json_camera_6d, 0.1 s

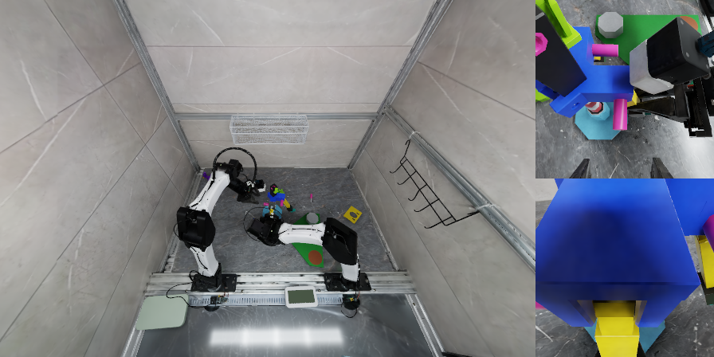R 19 190 871, 9 -36 93, 99 11 -6, 17. L -54 99 806, 68 53 50, -13 77 -62, 41. Camera 910, 0 -65 -76
{"right": {"position": [0.019, 0.190, 0.871], "rotation": [0.080, -0.927, -0.367, 0.992, 0.108, -0.058], "gripper": 0.017}, "left": {"position": [-0.054, 0.099, 0.806], "rotation": [0.718, -0.359, -0.596, -0.133, 0.770, -0.624], "gripper": 0.041}}

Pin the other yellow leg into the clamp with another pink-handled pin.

{"right": {"position": [0.019, 0.194, 0.863], "rotation": [0.097, -0.970, -0.223, 0.993, 0.110, -0.046], "gripper": 0.000}, "left": {"position": [-0.054, 0.099, 0.806], "rotation": [0.718, -0.360, -0.596, -0.133, 0.769, -0.625], "gripper": 0.041}}
